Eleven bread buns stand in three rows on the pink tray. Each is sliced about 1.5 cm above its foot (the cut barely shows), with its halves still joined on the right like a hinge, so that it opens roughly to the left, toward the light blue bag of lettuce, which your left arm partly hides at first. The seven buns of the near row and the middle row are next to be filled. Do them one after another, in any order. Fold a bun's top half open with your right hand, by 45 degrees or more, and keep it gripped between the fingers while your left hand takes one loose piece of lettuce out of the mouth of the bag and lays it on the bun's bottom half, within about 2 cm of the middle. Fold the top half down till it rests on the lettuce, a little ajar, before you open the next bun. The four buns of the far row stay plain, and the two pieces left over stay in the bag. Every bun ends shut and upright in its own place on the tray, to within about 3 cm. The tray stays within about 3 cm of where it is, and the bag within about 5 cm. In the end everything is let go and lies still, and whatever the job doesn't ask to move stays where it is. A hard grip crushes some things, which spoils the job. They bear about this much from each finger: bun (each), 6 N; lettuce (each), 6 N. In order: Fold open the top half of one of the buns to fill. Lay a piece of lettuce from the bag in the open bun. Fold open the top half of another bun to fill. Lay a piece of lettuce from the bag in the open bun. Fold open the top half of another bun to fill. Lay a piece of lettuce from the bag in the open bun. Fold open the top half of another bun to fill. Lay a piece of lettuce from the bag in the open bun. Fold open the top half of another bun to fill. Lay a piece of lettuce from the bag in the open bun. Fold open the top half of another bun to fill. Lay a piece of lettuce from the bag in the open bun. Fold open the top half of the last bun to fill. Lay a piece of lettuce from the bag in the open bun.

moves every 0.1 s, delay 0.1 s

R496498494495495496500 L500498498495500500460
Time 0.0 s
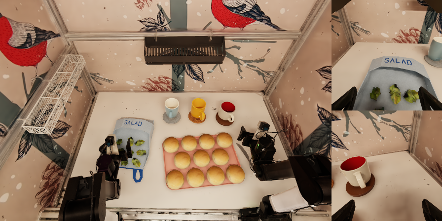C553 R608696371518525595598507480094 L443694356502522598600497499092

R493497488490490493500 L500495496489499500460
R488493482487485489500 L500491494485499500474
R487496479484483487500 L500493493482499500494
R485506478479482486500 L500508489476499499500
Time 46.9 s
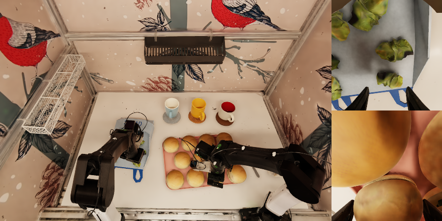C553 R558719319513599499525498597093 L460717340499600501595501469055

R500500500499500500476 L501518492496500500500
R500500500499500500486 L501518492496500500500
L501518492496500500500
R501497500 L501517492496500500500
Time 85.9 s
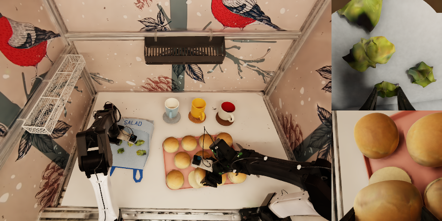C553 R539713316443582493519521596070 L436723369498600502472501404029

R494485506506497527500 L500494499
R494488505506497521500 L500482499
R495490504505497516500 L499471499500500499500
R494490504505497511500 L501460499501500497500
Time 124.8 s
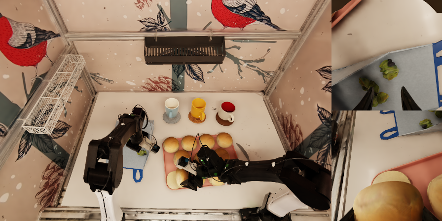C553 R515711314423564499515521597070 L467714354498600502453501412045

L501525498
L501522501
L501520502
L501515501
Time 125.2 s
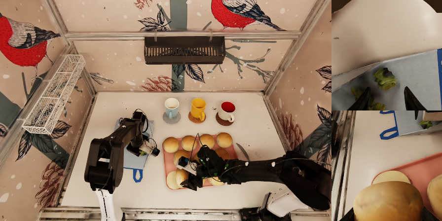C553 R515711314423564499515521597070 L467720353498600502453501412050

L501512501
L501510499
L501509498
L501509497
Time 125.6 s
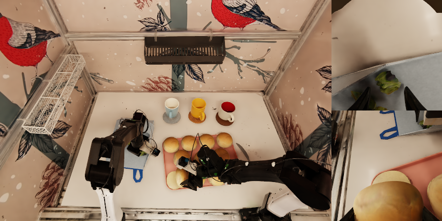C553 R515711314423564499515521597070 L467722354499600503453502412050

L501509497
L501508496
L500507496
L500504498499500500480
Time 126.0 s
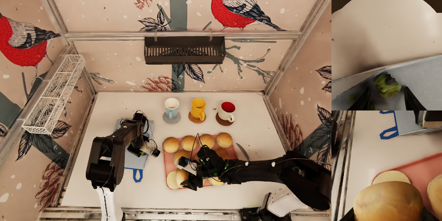C553 R515711314423564498516521597070 L467723354498600502453501412050

L500502500500500500480
L501501501500500500489
hold
hold
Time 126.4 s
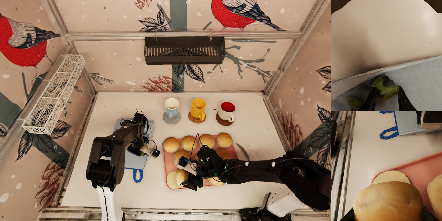C553 R515711314423564498516521597070 L467724353498600501453500412031

hold
L501498501
L501495501
L501486501
L501477501
L500469501
L500465501
L499470500
L499474499
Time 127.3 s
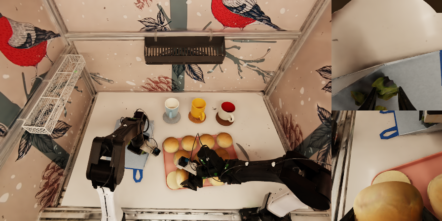C553 R515711314423564498516521597070 L468720354498600500453499412031

L499479500
L500481501
L500481503503500499500
L500481503504500499500
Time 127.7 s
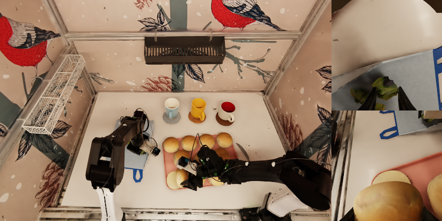C553 R515711314423564498516521597070 L467719353498600498453497412031

L500483503504500499500
L500489502
L500496501
hold
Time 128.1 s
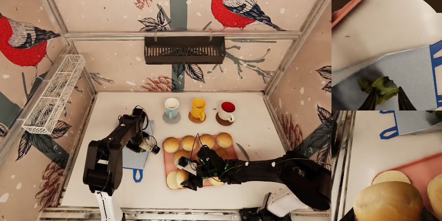C553 R515711314423564498516521597070 L468714354498600502453501412031

L499503499
L500503500
L500503500
L501503500
L500502500
L500502500
L500502500
L500502500
L500502500
L500502500
L500502500
L500502500
L500502500
L500502500
L500502499
L500491499499499496500
L500480499499497492500
L505471492500496489500
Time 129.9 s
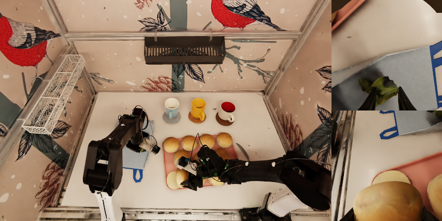C553 R515711314423564498516521597070 L468713354500600502453502412031

L508464485501495488500
L515465473501495487500
L519471463501495486500
L521482457499494486500
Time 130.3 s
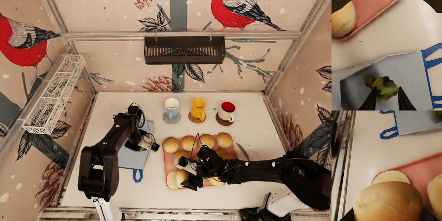C553 R515711314423564498516521597070 L470705350511599504456508410031

L522489457499494486500
L524490461500493486500
L526491464502493485500
L526491467503493485500
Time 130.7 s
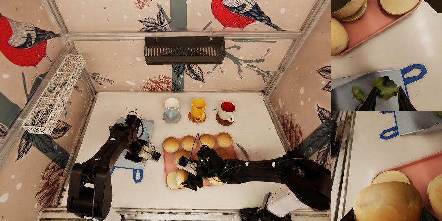C553 R515711314423564498516521597070 L475704336523597501462510408031

L527492468503493485500
L528492470503493485500
L528493471503492484500
L528494475502492484500
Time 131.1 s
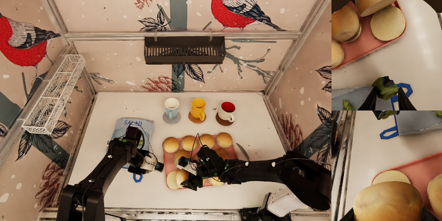C553 R515711314423564498516521597070 L482703323535594503467515407031

L527495479502492484500
L527496485502492484500
L526497490502492484500
L520495497502494488500
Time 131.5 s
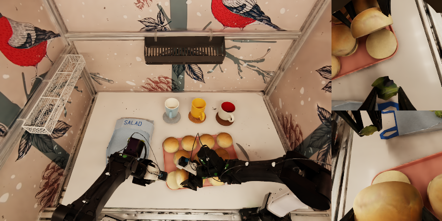C553 R515711314423564498516521597070 L489704314547588505475519405031

L519495503503494488500
L518496506503494488500
L515497504503495489500
L515495505503495488500
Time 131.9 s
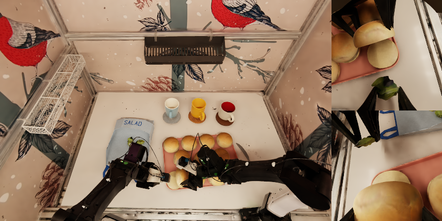C553 R515711314423564498516521597070 L493705313554584507481520404031

L515494506504496488500
L515494506504496488500
L514494506503497490500
L514494507503498493500
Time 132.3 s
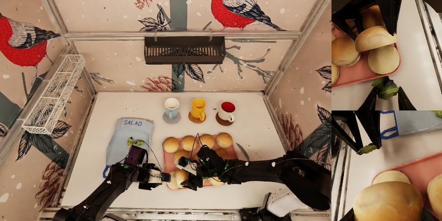C553 R515711314423564498516521597070 L495707313560580509486521403031

L512493506503499495500
L509495504502499496500
L506496503502499497500
L504497502501499497500
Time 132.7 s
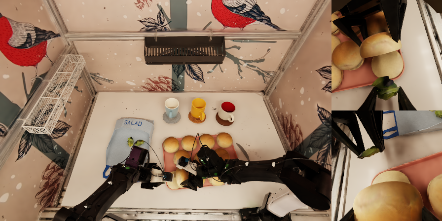C553 R515711314423564498516521597070 L498706314562577511488524404031

L504497501501499497500
L503498501
L503497501
L502497501
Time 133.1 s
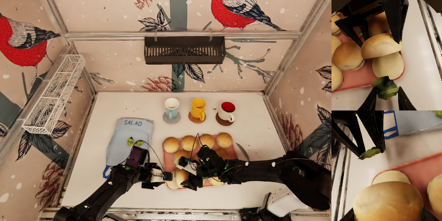C553 R515711314423564498516521597070 L498706315563577512489524404031

L501497501
L501498500
hold
hold
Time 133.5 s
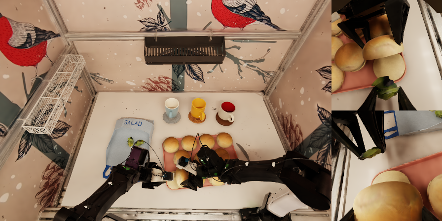C553 R515711314423564498516521597070 L499705315564576512489525404031

hold
hold
hold
L505505505501500500500
L511510510503499500500
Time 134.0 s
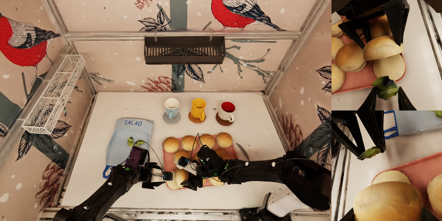C553 R515711314423564498516521597070 L499705315565575513489525404031

L515516511
L515521511
L514521511501497501500
L514521511501497501500
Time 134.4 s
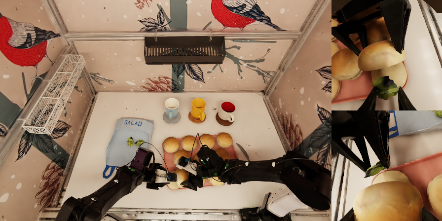C553 R515711314423564498516521597070 L504710315566575511488525404031

L511518510501497502500
L509515509501498502500
L504510508502498502500
L501507507502498502500
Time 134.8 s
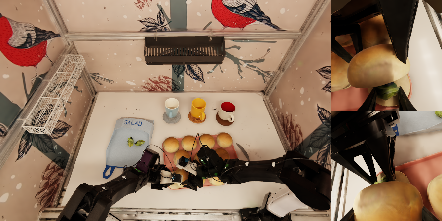C553 R515711314423564498516521597070 L508715316566575510487524404031

L498505506502497502522
L498505505501498502522
L497505504500498503512
L497505504500498503500
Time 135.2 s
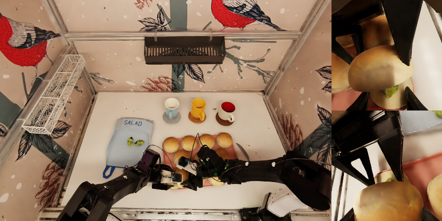C553 R515711314423564498516521597070 L509715316566574511488525404052

L498504504500498502500
L499502503
L497499500500500501500
L494497497499501501500
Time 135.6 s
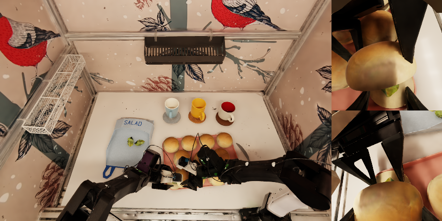C553 R515711314423564498516521597070 L508716317564576512489524404052

L489492494498502501500
L486486491498503501500
R505507498498500495500 L479477492498500501500
R510513497497501489500 L475471492497499501500
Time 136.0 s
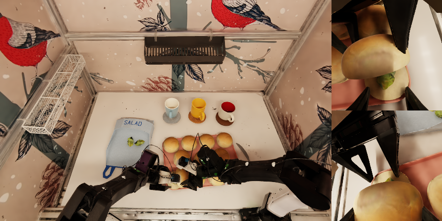C553 R515711314423564498516521597070 L504715315562578511489522403052

R511514497497501483500 L473466493496494503500
R509512497498501478500 L474464492494491505500
R507510498499501475500 L470469493492488507500
R507511496499500472500 L462476496490484509500
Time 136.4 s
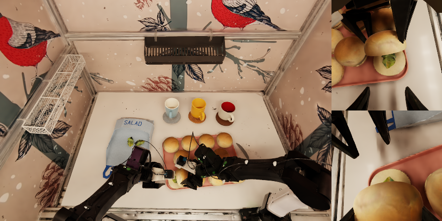C553 R516712315431572499520520596070 L497705316559579515496522402052

R509515496499500470500 L456485497488481510500
R512519495498500468500 L454489496488481510500
R515520494498500466500 L454491496488481511500
R516519494498500466500 L454492496488481511500
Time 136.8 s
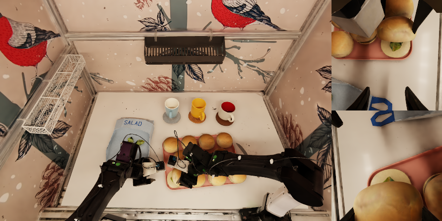C553 R513711316447585500523515596070 L484700318548585519514514402052

R516518494498500466500 L458492496488481511500
R518518494498500466500 L460494495488481511500
R517518494498500466500 L465496495487481511500
R516518494498501467500 L467497495487480511500
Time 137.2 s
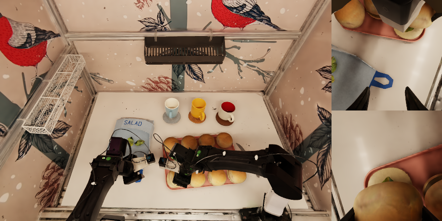C553 R511712316470595499525508597070 L471698320535592520533508406052

R513518494499501471500 L471497495487480511500
R512518495499500474500 L473496495488479511500
R513517494499500479500 L476496495488478511500
R513515495498500482500 L478496495488477511500
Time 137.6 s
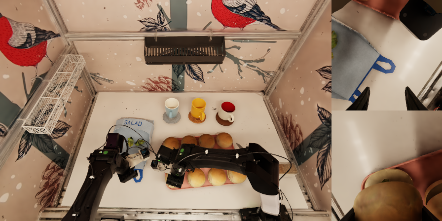C553 R508715316489599499525504597070 L463697320521596516549503413052

R515513494498501486500 L480496495488477511500
R515510494498501488500 L482496495488477512500
R515509494499500489500 L487496494491483509500
R514509495499500489500 L491496493494490506500
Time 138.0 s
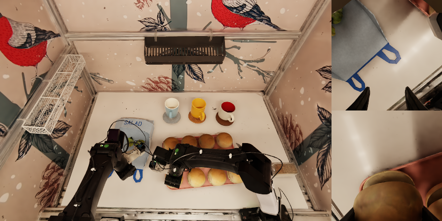C553 R508717316494600499526503597070 L458697321508599509567501426052

R513509495499500490500 L494496493496495503500
R514510495498500490500 L497496494497497502500
R513509495498500491524 L498496495
R511506495499500492524 L498496496
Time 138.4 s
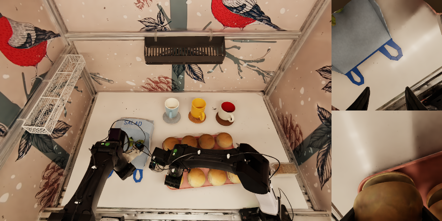C553 R509718316498600499526502597075 L456697320505600506572501430052

R507503497499500495514 L499496497
R503500499 L500498498
R502498500500500499500 L500499498
R503497499500500499500
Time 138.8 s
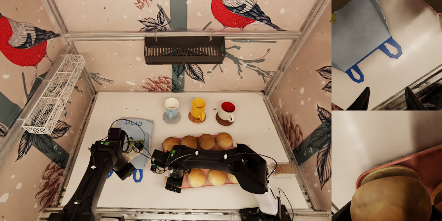C553 R512719314505600497526501597093 L456696319504600505572501431052

R504487499499500498500
R504477498
R501466500
R500464501500500502500
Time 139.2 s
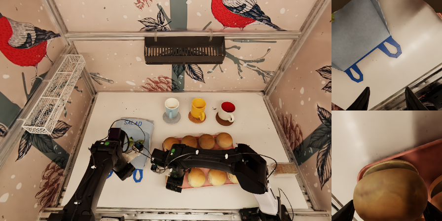C553 R513716314507600497526501597093 L456696319504600505572501431052

R501469501
R506472501501500503500
R510472501501500503500
R510472503501500504500
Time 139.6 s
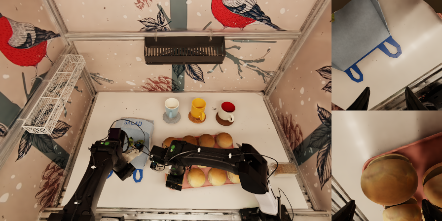C553 R513710314508600496526501597093 L456696319504600505572501431052

R509474503501500504500
R507481502501500504500
R508485503501500503500
R509486503
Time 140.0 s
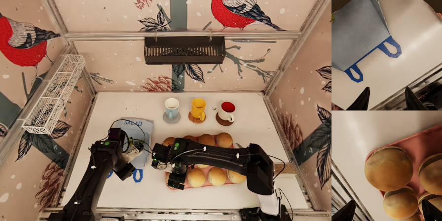C553 R514705314506600497526501597093 L456696319504600505572501431052

R511486503
R512486503
R512486503
R509489502
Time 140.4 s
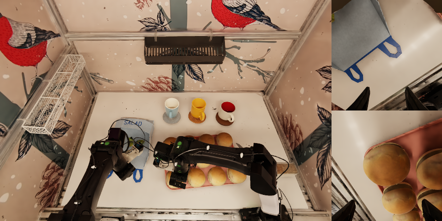C553 R516703314506600497527501596093 L456696319504600505572501431052

R507491502
R505492502
R505493502
R504492502
R504492502500498503500
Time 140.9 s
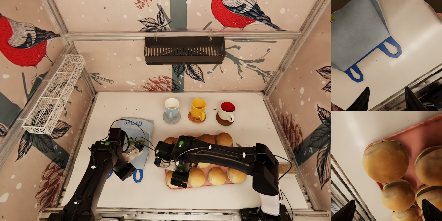C553 R517702314506600497527501596093 L456696319504600505572501431052

R503493502
R501496501
hold
R498502499
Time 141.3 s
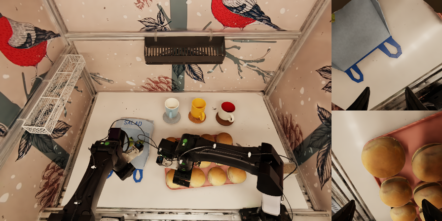C553 R519700315505600498526501597093 L456696319504600505572501431052

R498502499
R498501500
R498501500
R498501500
hold
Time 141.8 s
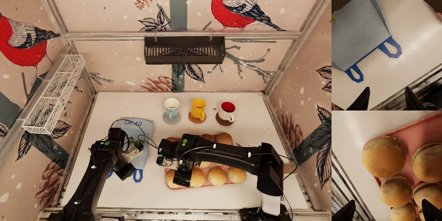C553 R519700315505600498525501597093 L456696319504600505572501431052

hold
hold
hold
hold
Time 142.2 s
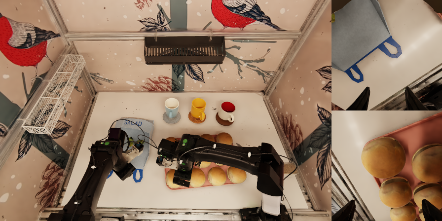C553 R519700315504600498525501597093 L456696319504600505572501431052

hold
hold
hold
hold
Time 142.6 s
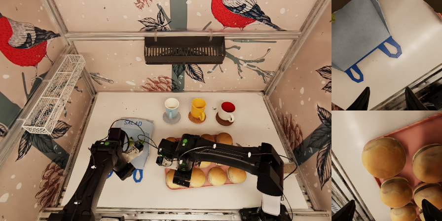C553 R519700315504600498525501597093 L456696319504600505572501431052

hold
hold
hold
hold
